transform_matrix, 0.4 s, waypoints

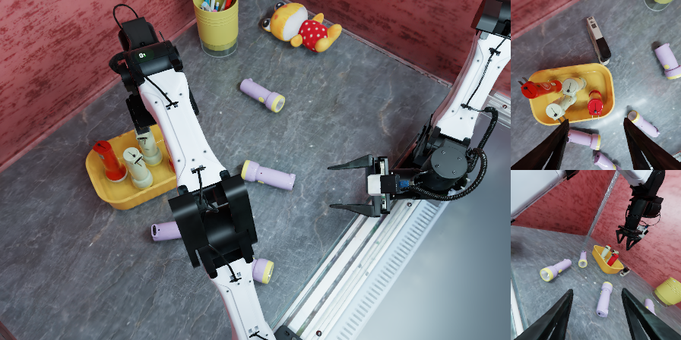R 93 -18 174, 77 63 -7, 58 -66 47, 61. L 434 75 192, 31 -19 -93, -48 -88 2, 69. Camera -27 365 862, 32 -40 -86, -77 -63 0
right matrix: -0.249 0.582 0.774 0.093 0.403 -0.664 0.630 -0.018 0.881 0.469 -0.069 0.174; gripper: 0.061
left matrix: 0.821 -0.481 0.308 0.434 -0.443 -0.877 -0.188 0.075 0.360 0.018 -0.933 0.192; gripper: 0.069

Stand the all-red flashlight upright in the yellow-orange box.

right matrix: -0.248 0.581 0.775 0.093 0.403 -0.666 0.628 -0.018 0.881 0.469 -0.069 0.174; gripper: 0.062
left matrix: 0.823 -0.479 0.306 0.435 -0.444 -0.878 -0.181 0.075 0.356 0.013 -0.935 0.189; gripper: 0.070
